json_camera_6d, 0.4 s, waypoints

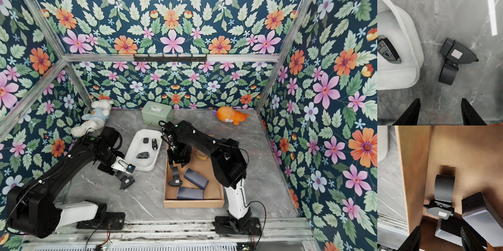R -59 200 850, -16 78 60, 95 -4 31, 51. L -335 200 820, 4 55 83, -36 78 -51, 54. Camera 882, 1 -64 -77
{"right": {"position": [-0.059, 0.200, 0.850], "rotation": [-0.263, -0.621, 0.738, 0.951, -0.040, 0.306], "gripper": 0.051}, "left": {"position": [-0.335, 0.200, 0.820], "rotation": [0.933, 0.278, -0.226, -0.357, 0.785, -0.507], "gripper": 0.054}}

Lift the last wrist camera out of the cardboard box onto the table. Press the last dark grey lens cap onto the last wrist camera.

{"right": {"position": [-0.060, 0.201, 0.851], "rotation": [-0.258, -0.642, 0.722, 0.951, -0.038, 0.306], "gripper": 0.051}, "left": {"position": [-0.331, 0.140, 0.754], "rotation": [0.991, -0.120, -0.066, 0.070, 0.860, -0.506], "gripper": 0.050}}
